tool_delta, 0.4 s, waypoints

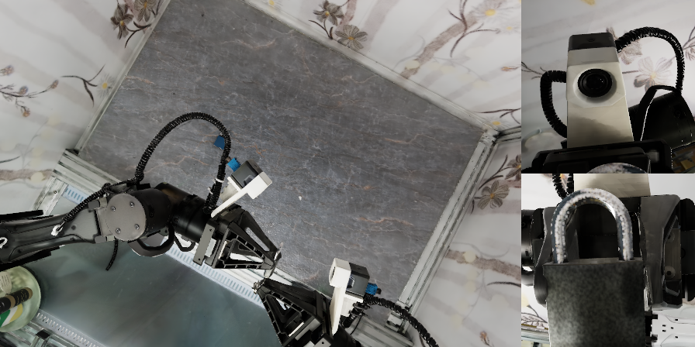R 15 421 -146, -75 2 66, 17 97 16, 15. L 15 412 -98, 89 -18 -42, -27 -95 -18, 31. Camera 920, 1 100 5, 100 -1 0

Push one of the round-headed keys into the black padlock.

R505498502495501500485 L498502500499499501488
